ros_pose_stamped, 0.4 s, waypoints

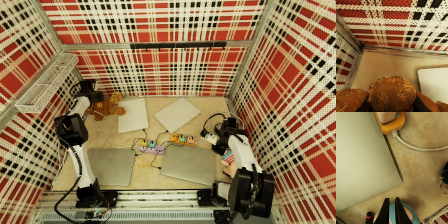R 236 -322 106, 23 13 -96, 82 -56 12, 11. L 620 427 156, 74 10 -66, 13 -99 0, 42. Camera -130 -71 870, 64 1 -77, -1 -100 -2
right_pose: {position: {x: 0.2357, y: -0.3225, z: 0.1059}, orientation: {x: -0.874, y: -0.467, z: -0.134, w: 0.002}}
right_gripper: {position: 0.0106}
left_pose: {position: {x: 0.6204, y: 0.4267, z: 0.1559}, orientation: {x: -0.909, y: -0.058, z: -0.412, w: 0.028}}
left_gripper: {position: 0.0419}

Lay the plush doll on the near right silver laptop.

right_pose: {position: {x: 0.1784, y: -0.3654, z: 0.1211}, orientation: {x: -0.879, y: -0.457, z: -0.138, w: 0.001}}
right_gripper: {position: 0.0340}
left_pose: {position: {x: 0.4606, y: 0.3896, z: 0.1610}, orientation: {x: -0.910, y: -0.040, z: -0.411, w: 0.019}}
left_gripper: {position: 0.0000}
